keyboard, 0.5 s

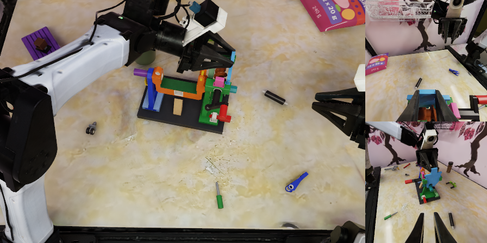R 245 478 248, -84 30 45, 48 0 88, 18. L 83 497 363, 95 24 -19, -21 4 -98, 25. Camera 712, -1 91 41, 100 1 0

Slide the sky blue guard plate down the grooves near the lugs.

L> a1 f12 w1 k1 j1 x25
